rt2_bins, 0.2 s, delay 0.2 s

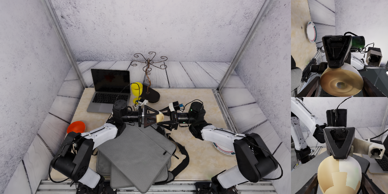R 277 -11 259, 1 100 -1, 100 -1 -4, 64. L 280 7 266, 0 -100 -2, 1 -2 100, 64. Camera -128 63 876, 66 0 -75, 0 -100 1

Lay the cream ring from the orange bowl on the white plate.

0 128 128 128 128 128 128 109 128 128 128 128 128 128 104
